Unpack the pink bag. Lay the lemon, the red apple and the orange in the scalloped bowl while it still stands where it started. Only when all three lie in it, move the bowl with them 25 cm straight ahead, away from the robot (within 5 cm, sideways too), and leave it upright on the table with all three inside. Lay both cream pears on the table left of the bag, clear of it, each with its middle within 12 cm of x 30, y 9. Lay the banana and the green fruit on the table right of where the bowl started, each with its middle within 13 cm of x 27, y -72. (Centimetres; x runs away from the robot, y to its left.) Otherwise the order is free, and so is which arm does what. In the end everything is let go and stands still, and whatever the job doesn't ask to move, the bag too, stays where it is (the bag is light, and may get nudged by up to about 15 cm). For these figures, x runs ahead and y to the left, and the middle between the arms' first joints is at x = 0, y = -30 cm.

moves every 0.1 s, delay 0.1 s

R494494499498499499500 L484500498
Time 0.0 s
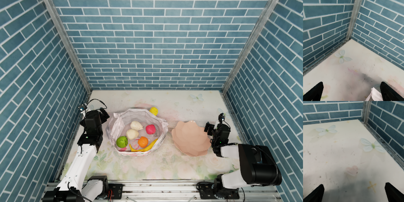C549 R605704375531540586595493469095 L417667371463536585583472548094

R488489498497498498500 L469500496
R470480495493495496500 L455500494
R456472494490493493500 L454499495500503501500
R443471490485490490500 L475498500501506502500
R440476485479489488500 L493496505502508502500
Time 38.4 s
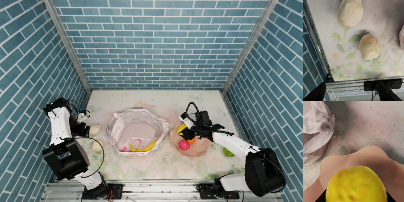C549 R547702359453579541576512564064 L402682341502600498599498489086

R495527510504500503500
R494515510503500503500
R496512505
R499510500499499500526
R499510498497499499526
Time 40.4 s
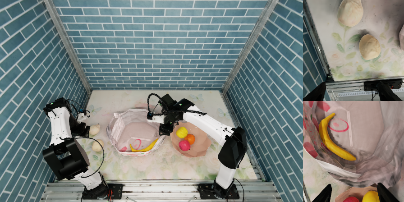C549 R509684352467594504515501599068 L402682341502600498599498489086

R454546464485457486488
R465541466487466490491
R473532469489474494495
R489512476492484497500
R498497483494491499500
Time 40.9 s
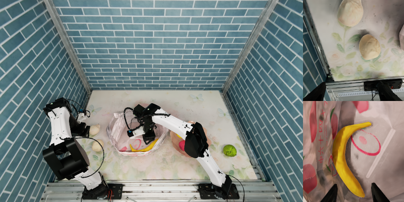C549 R490704344485597481473514595053 L402682341502600498599498489086

R504490488496495499500
R504490490497497499500
R504491491497497499500
R504492491497498499500
R503493492497498499500
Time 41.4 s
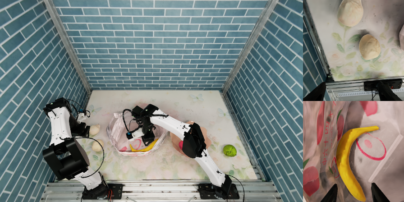C549 R489704342486597479468516594053 L402682341502600498599498489086

R502496494
R501497496
R500500497
R500502498
R499502499
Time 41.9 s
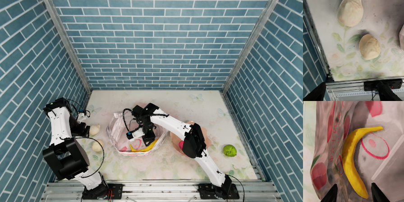C549 R490702341486596476467518593053 L402682341502600498599498489086

R499502500
R499502501
R499502501
R499502501
hold
hold
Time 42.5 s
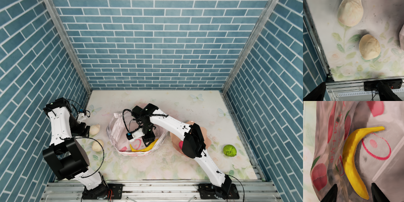C549 R490702340487596476467519593053 L402682341502600498599498489086

hold
R499512495501499501500
R498524490501498502500
R498533486501497502500
R493526489504498505500
R487510497506499509500
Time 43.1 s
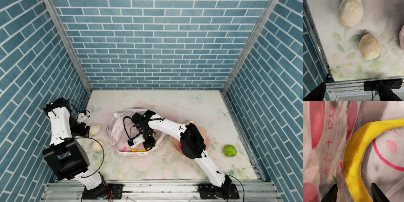C549 R492715336493596472466524591053 L402682341502600498599498489086

R487500501506500510500
R488498502505501508500
R492503500504501506500
R494502499503501504500
R496502499502501503500
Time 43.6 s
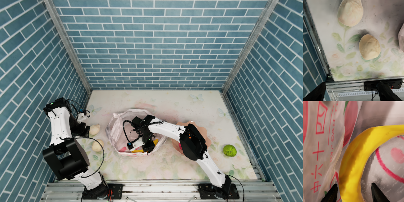C549 R490719335488596475464519591053 L402682341502600498599498489086

R496501499
R498502499
R499501499501500501494
R499501498501500501494
R500500498500500501488
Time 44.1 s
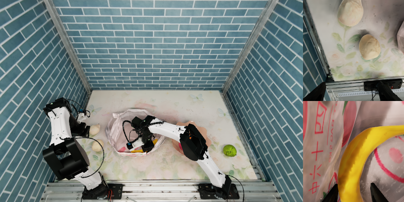C549 R489719335486596477464517592049 L402682341502600498599498489086

R501500497500500500488
R502500497500500499488
R503499496499500499488
R504499495499500498488
R505499495498500498488
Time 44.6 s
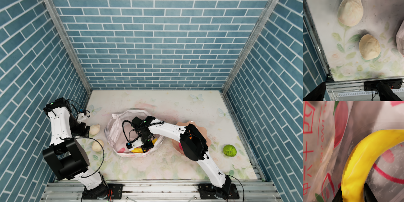C549 R487720336484596478463514592027 L402682341502600498599498489086

R503487500499500499488
R501474505500501501488
R495451513503501505494
R487429523506502511494
R483410532510506516494
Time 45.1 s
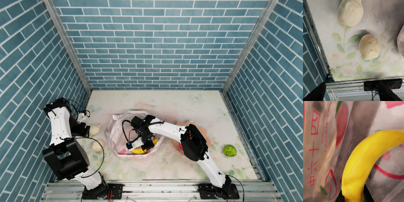C549 R487715335485596477463516592023 L402682341502600498599498489086

R486401533512510519504
R506401535510515516500
R522402538509519514500
R549423536506523509500
R570445532504525504500
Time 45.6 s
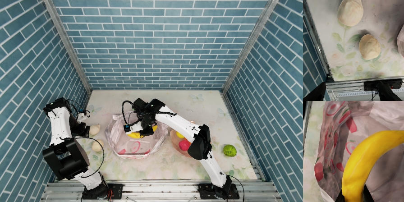C549 R486684345467594490474501597023 L402682341502600498599498489086

R586472524502526500500
R586487523502526499500
R583499524502527498500
R580503527502527497500
R580506528501528496500
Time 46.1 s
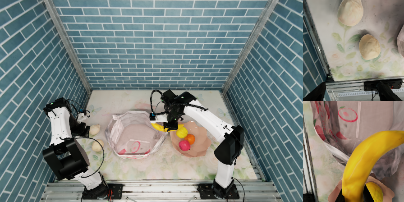C549 R520678349470595494507508599023 L402682341502600498599498489086

R582506527500528495500
R584506525499527495500
R586507522499527496500
R588508519500526497500
R588508517501524498500
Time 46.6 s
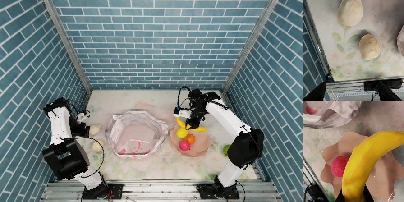C549 R554684355475597496546516588023 L402682341502600498599498489086

R587508517503522499500
R587509518505520500500
R584516517506517501500
R581523517506514501500
R565530517506510501500
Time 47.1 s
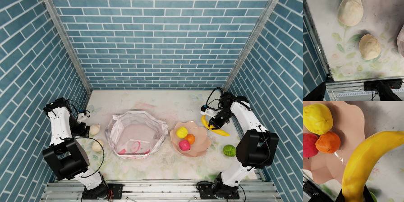C549 R589690358474597501573519566023 L402682341502600498599498489086

R551535517505506501500
R530526515505502501500
R516512515505499500500
R509502513506498499500
R507500511505499499500
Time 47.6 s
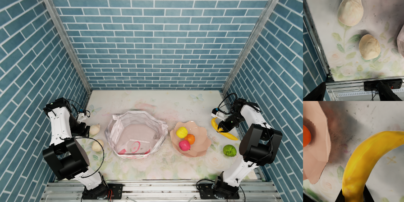C549 R603699360473596505579519559023 L402682341502600498599498489086

R507500510504499500500
R507500508503500500500
R506500507
R505499506
R505498505
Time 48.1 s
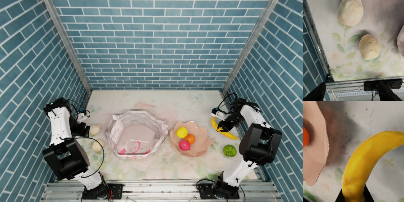C549 R604700361473596506578518560023 L402682341502600498599498489086

R503497504
R502498503
hold
hold
hold
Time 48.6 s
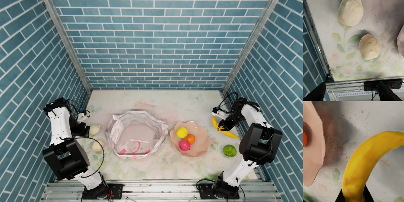C549 R605700363473596508578517560023 L402682341502600498599498489086

hold
R508513499
R516527500
R516540499499501499500
R510549497
R502545497
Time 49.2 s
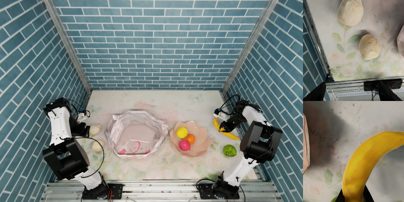C549 R609707363473596508579518558023 L402682341502600498599498489086

R501537499
R501523501
R500513500
R500507499500499499526
R498505496499499499526
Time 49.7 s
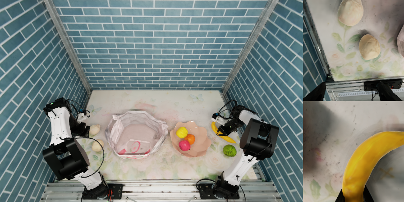C549 R610716364473596509579517559027 L402682341502600498599498489086

R498505494498499500516
R497505494
R501491492
R505477492
R504456486499508504500
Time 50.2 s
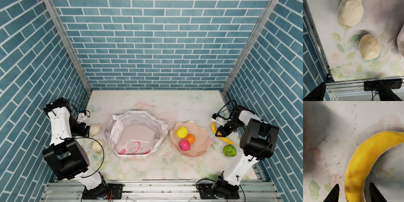C549 R609717363473596508579517559047 L402682341502600498599498489086

R502437482500516507500
R489436474501528514494
R475443470500536520494
R464459466497541526492
R459474464493543531495
